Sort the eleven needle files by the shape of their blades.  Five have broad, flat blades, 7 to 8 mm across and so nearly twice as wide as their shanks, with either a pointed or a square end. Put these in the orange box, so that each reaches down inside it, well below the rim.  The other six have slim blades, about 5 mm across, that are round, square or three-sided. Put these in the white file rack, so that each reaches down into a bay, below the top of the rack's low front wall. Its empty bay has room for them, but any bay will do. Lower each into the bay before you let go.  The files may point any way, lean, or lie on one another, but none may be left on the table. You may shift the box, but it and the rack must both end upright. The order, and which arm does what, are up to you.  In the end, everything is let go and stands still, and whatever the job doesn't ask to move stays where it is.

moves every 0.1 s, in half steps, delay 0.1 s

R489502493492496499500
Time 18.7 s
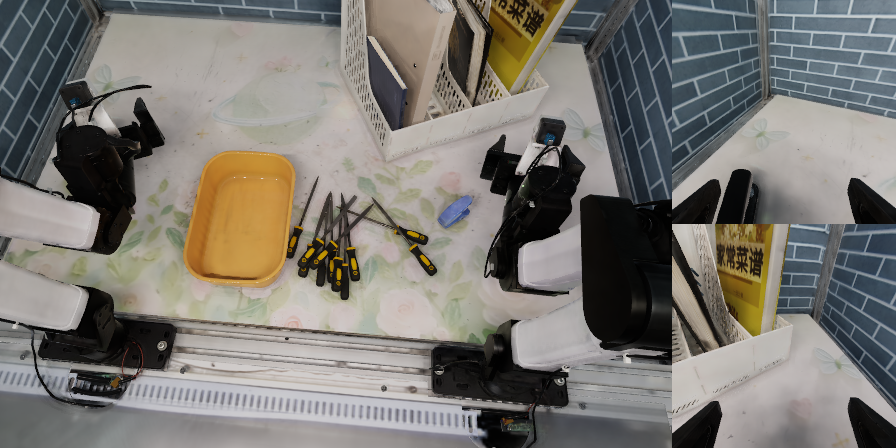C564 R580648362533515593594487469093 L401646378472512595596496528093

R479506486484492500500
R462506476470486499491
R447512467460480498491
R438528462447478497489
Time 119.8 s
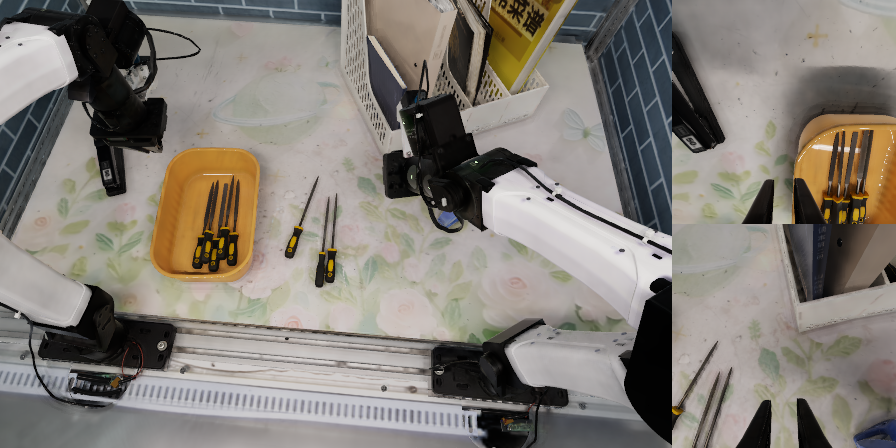C564 R519652349481581555598511518019 L420653360502599513600498501017

R451526444448526485500
R452524442450526485500
R452524440450526485500
R454522436450524485500
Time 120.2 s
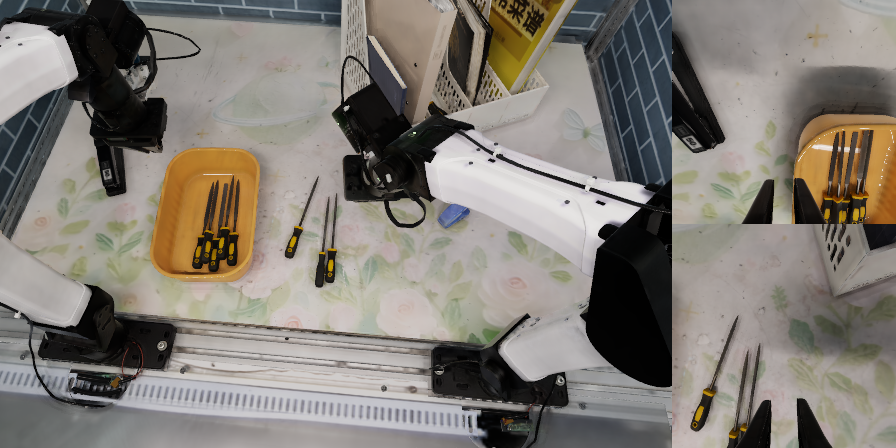C564 R506654343488592537599510508019 L420653360502599513600498501017

R454522434450524485500
R455522432450522485500
R462524433452520484500
R476522442458516486500
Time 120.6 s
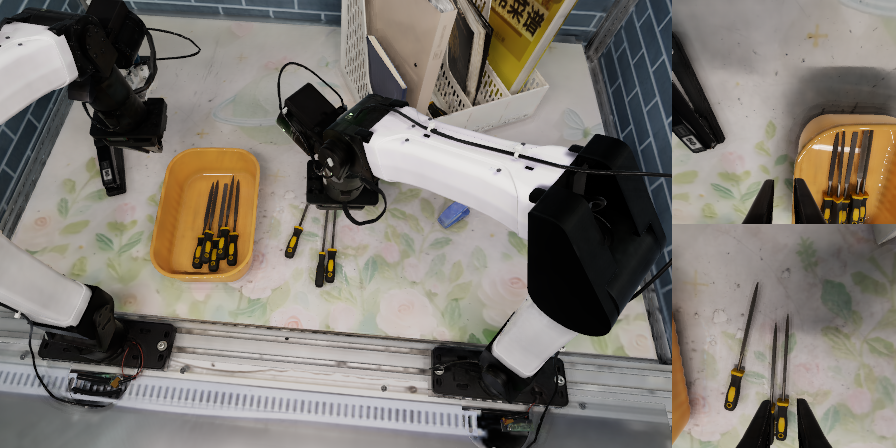C564 R495656337493598520600507499019 L420653360502599513600498501017

R489526449463514487500
R496528454465512487500
R496528460469510487500
R501528470475508488500
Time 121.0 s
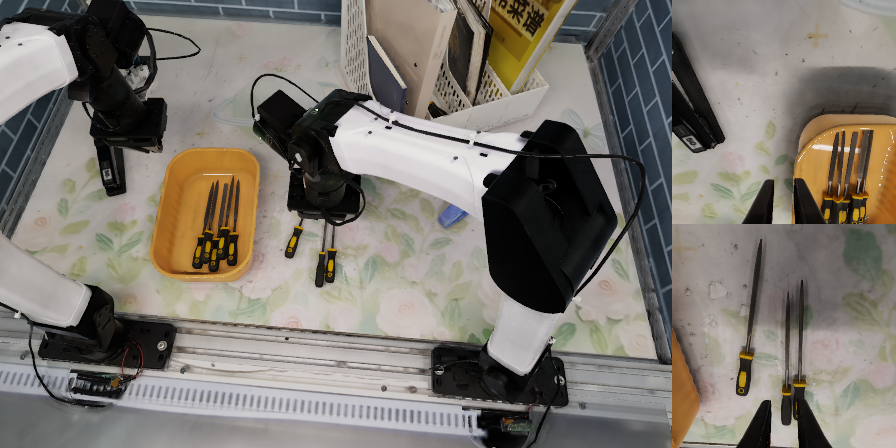C564 R491659332496600507600504494019 L420653360502599513600498501017

R506526475481506492500
R512524481487504491500
R512526483489504491500
R517532484489502491500
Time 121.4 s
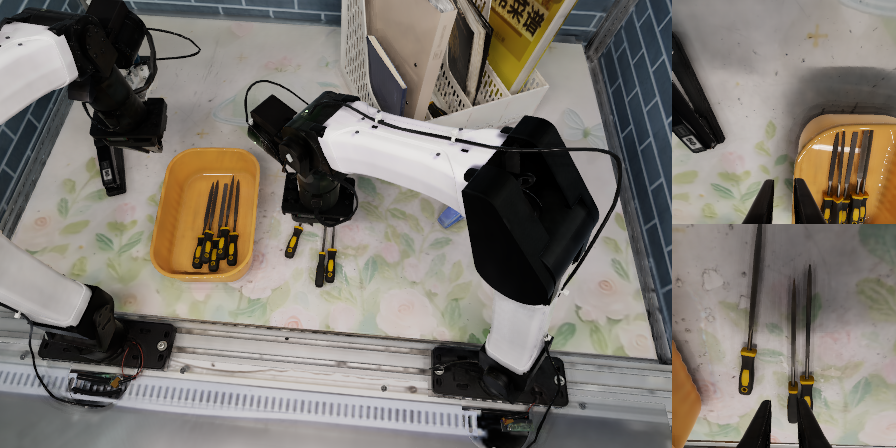C564 R490661331496600504600504492019 L420653360502599513600498501017

R517536484489502491500
R515534485489502491500
R513526487489502491500
R513522487491502491500
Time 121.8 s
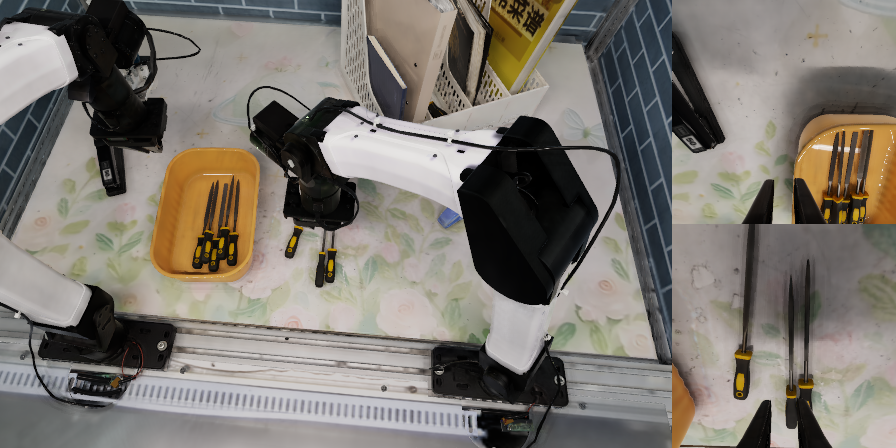C564 R490663331496600503600504492019 L420653360502599513600498501017

R515518487491502491500
R515518487489502491500
R515518487489502489500
R515516487491502491500
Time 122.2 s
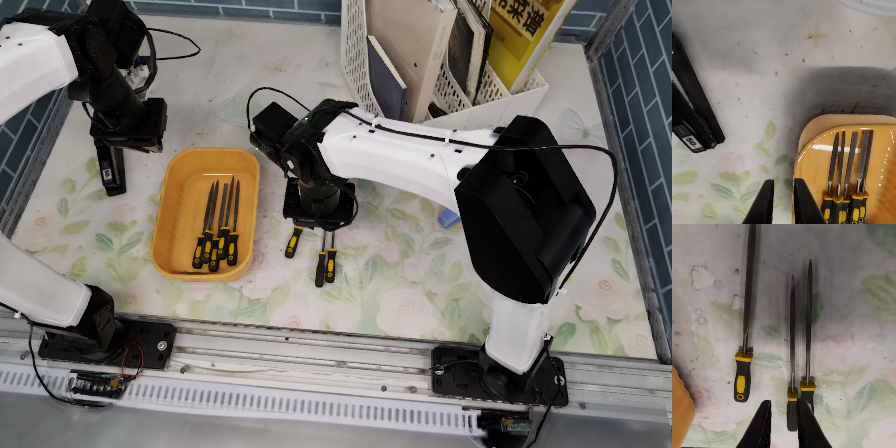C564 R490665331497600502600503492019 L420653360502599513600498501017

R511508491493502493500
R508498495
R504496498
R502496500
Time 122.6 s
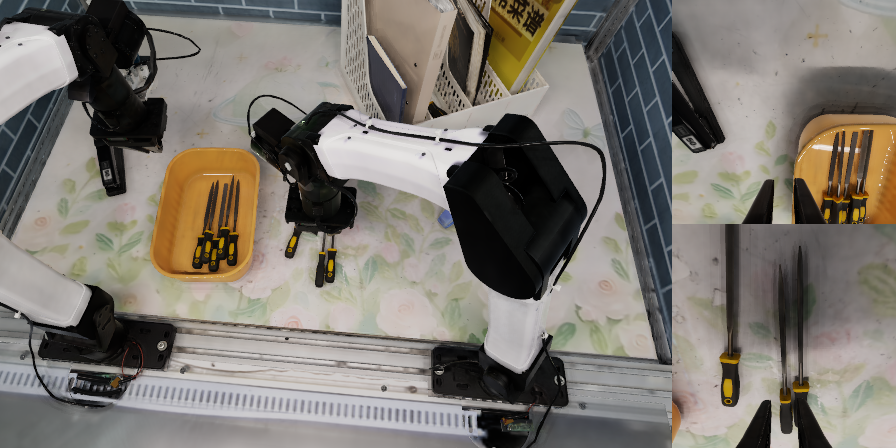C564 R492666329501600499600499491019 L420653360502599513600498501017

R498496502
R496496504
R496498504
R496498504
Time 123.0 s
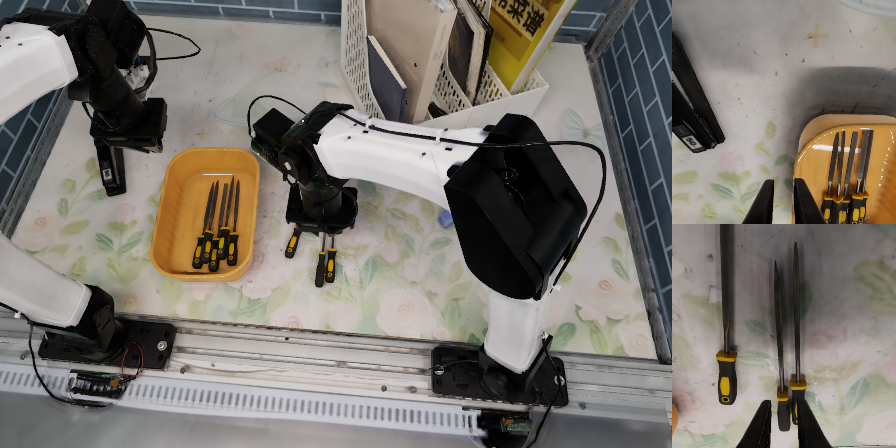C564 R492666329501600499600499491019 L420653360502599513600498501017

hold
hold
hold
hold
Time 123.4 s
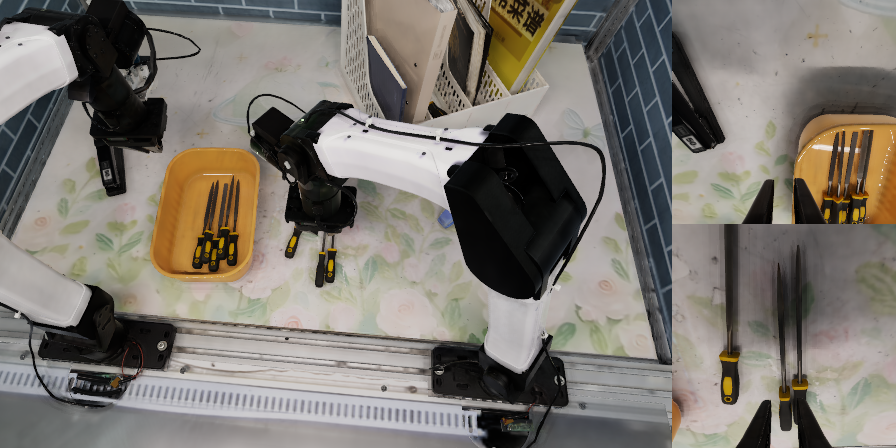C564 R492666329501600499600499491019 L420653360502599513600498501017

R494510501
R490518499
R490518499
R492518499
R494518499
R496522496
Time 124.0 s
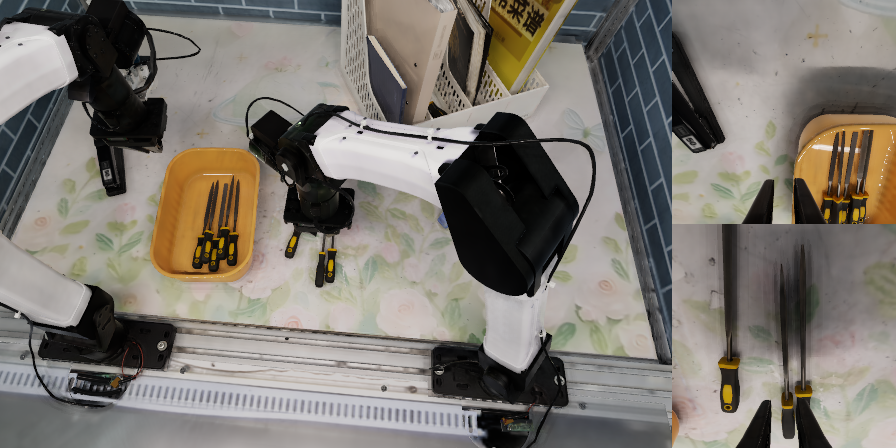C564 R491667330500600499600500490019 L420653360502599513600498501017

R499526494
R501528492
R501526492
R499522492
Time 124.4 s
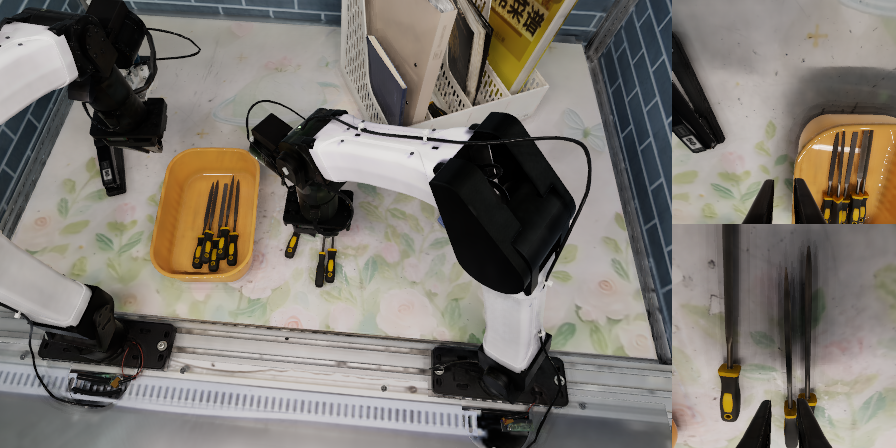C564 R490670330500600500600500490019 L420653360502599513600498501017

R499518492
R501514492
R501512492
R503510492
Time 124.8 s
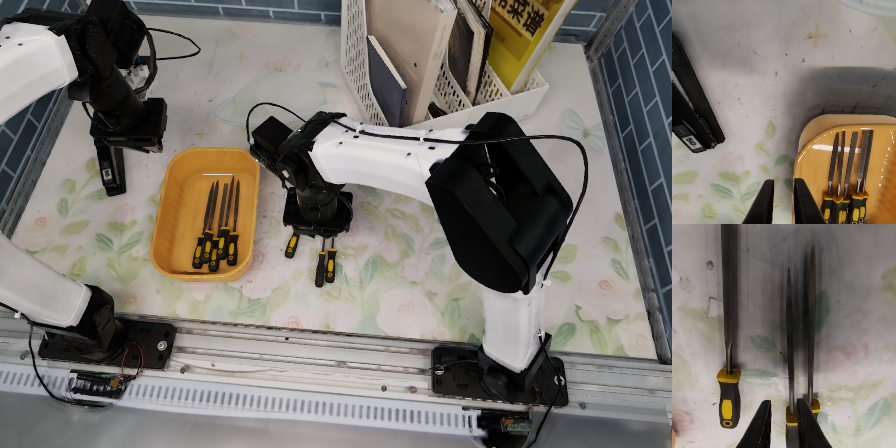C564 R490671330500600500599500490019 L420653360502599513600498501017

R503510492
R503508492
R500504496
hold
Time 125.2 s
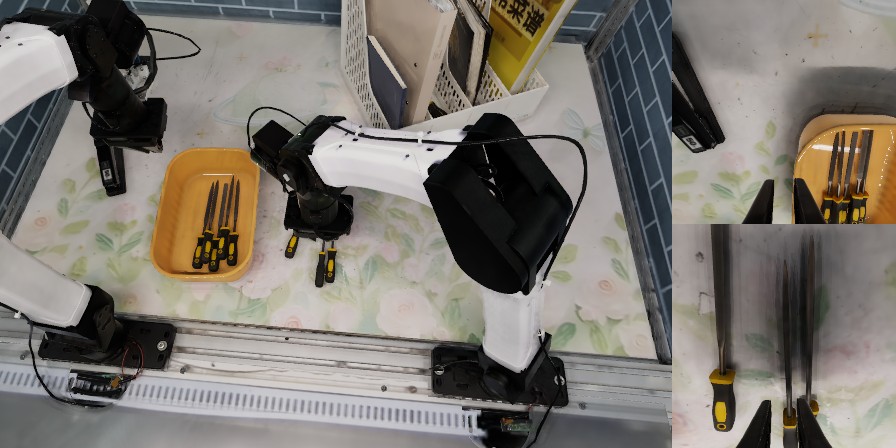C564 R491672329501600499600499491019 L420653360502599513600498501017

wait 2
R500502500
R498504500
R498508500
R500512500
R500512500
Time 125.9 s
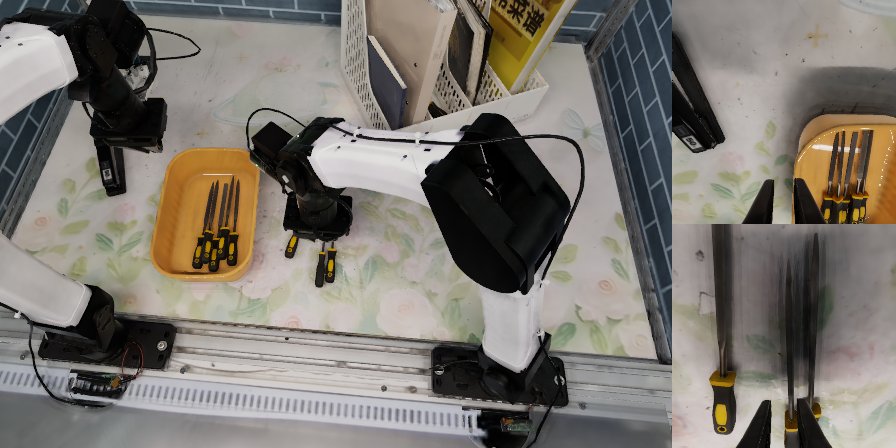C564 R490673329500600499600499491019 L420653360502599513600498501017

R500512498
R500512500
R500512500
R500510500
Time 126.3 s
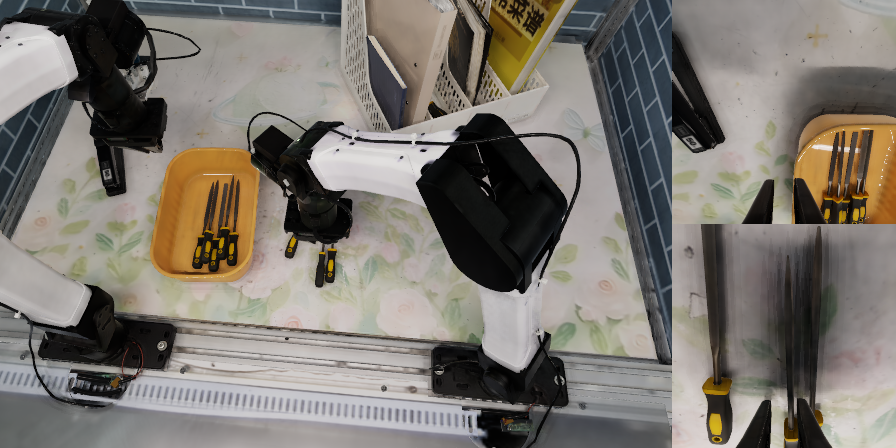C564 R490675329501600499600499491019 L420653360502599513600498501017

R498508500
R498504500
hold
hold
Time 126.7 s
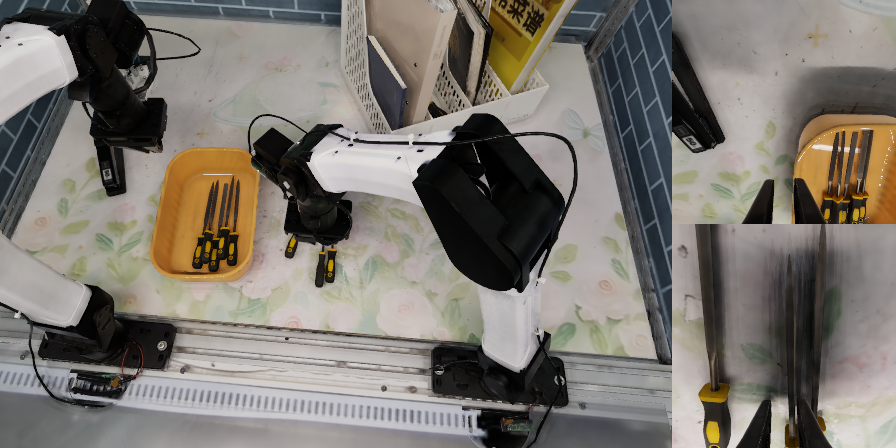C564 R490676329500600499600500491019 L420653360502599513600498501017

hold
hold
R502502500498500500480
R500502500498500500480
R500502500498500500494
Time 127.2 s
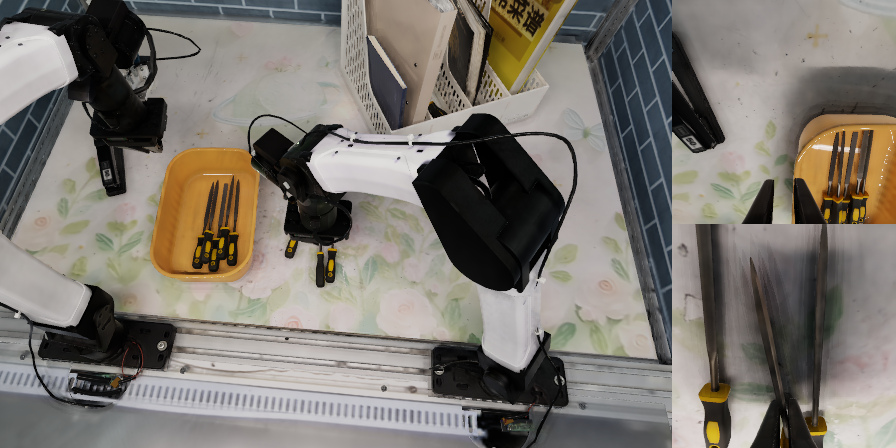C564 R490676329500600499600500491003 L420653360502599513600498501017

hold
hold
hold
R502470502
R502440502
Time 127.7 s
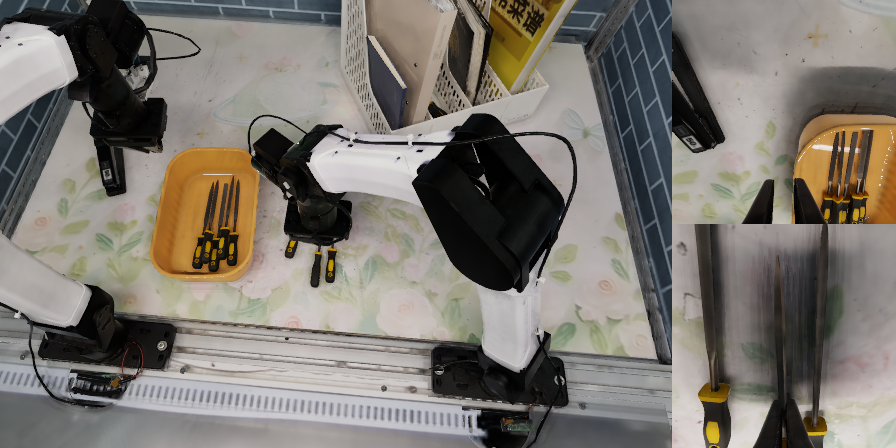C564 R490676329500600499600500491003 L420653360502599513600498501017

R502424504506498501497
R503418508514496503497
R524420516531494505497
R537414531545492508497
